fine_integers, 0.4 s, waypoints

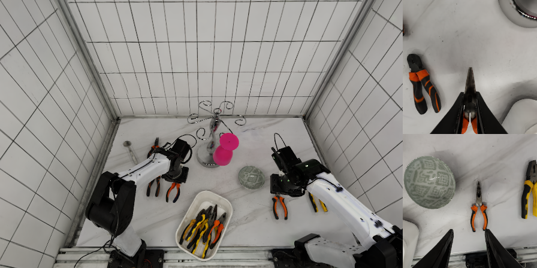R 221 -246 130, 25 -4 -97, -14 -99 1, 50. L 304 165 65, 20 -3 -98, -22 -98 -2, 18. Camera -132 57 884, 65 0 -76, -1 -100 -1
22138,-24601,13038,30826,-2222,4041,4964,30405,16494,6520,30991,-3428,3252,1847

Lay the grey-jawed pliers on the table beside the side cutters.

22117,-24629,13033,30812,-2221,4013,4983,32042,17051,3586,31237,-2883,3777,0
